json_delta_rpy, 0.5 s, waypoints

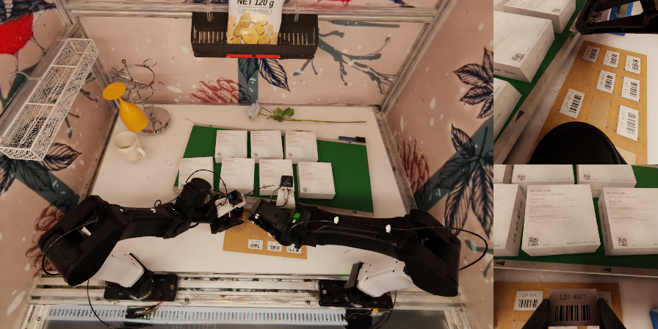R 226 -99 112, 71 -7 -70, -6 -100 4, 44. L 209 37 70, 21 -80 -56, -97 -26 2, 43. Camera -128 10 886, 54 1 -84, 3 -100 1

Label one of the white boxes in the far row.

{"right": {"position": {"x": 3.8, "y": 1.6, "z": 6.6}, "rotation": {"roll": 1.1, "pitch": -1.4, "yaw": -0.5}, "grip": 0.36}, "left": {"position": {"x": 6.9, "y": -10.5, "z": 42.7}, "rotation": {"roll": -3.8, "pitch": -3.6, "yaw": -1.2}, "grip": 0.00}}
